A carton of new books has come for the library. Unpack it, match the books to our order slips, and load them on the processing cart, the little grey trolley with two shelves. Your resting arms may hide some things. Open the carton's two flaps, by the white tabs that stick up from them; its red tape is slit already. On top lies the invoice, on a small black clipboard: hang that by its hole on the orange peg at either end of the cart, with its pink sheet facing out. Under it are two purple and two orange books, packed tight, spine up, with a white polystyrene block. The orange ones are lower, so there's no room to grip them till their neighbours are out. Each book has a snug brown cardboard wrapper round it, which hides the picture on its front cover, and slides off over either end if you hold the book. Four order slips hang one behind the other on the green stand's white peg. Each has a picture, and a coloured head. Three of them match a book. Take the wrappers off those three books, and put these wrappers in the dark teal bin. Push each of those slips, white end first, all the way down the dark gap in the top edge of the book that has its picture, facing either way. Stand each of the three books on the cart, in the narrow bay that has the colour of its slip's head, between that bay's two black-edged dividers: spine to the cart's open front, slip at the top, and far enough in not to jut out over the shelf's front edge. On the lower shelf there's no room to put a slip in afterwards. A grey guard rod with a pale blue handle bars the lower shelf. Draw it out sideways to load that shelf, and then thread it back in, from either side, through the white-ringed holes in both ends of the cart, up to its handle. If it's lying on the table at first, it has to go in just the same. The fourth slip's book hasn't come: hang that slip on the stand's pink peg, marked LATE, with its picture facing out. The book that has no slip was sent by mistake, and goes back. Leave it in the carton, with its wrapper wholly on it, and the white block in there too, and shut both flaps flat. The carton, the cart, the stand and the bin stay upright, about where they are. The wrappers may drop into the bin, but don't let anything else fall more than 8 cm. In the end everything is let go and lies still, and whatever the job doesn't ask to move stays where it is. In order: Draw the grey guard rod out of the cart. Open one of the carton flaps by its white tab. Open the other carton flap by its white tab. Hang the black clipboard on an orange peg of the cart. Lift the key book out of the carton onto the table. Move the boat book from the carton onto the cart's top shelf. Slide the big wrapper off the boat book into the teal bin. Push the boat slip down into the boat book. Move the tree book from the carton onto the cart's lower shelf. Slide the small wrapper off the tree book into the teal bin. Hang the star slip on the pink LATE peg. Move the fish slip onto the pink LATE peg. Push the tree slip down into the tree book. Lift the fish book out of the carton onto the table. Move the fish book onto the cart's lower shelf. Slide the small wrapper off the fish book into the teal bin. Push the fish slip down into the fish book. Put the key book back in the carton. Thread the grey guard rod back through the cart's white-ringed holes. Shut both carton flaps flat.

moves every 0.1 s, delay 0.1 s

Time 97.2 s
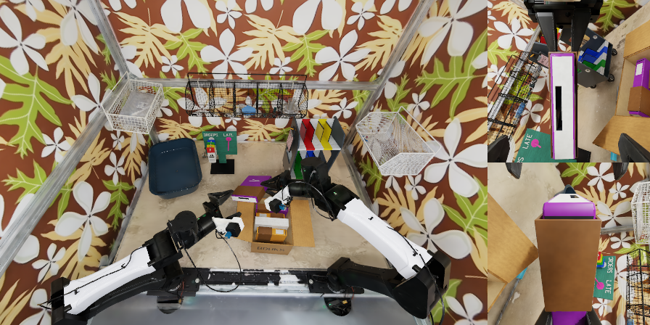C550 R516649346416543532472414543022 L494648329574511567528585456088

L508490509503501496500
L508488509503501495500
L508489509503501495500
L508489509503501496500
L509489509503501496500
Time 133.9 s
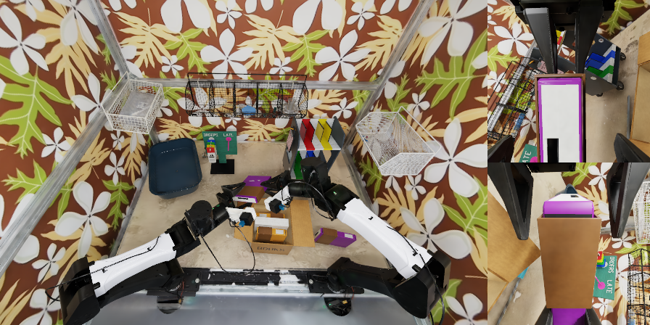C550 R516649346416544532472415544022 L503649339574506567529586459080

L500502500499500500492
L500502500499500500492
L500502500499500500492
L500502500499500500492
L500501500499500500492
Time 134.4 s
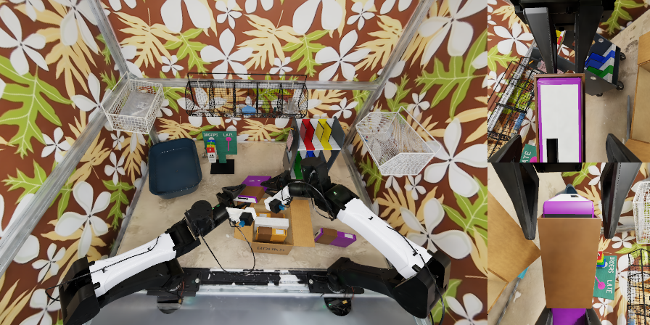C550 R516649346416544532472415544022 L503649339574506567529586459068

L500501500499500500492
L500501500499500500492
L500501500499500501492
L500501500500500501492
L500500500500500500492
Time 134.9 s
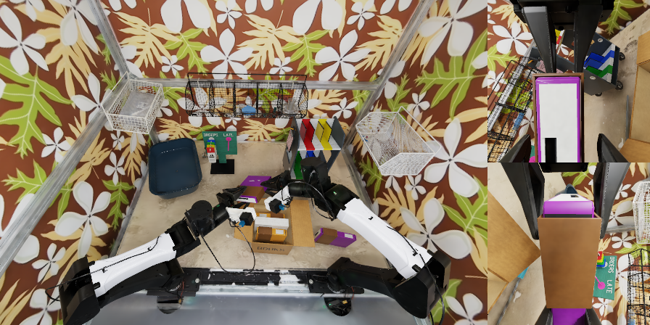C550 R516649346416544532472415544022 L503650339574507566529586458052

L500499500500500500492
L500499500500500500492
L500499500501500500492
L500498500501500500492
L500498500501500500492
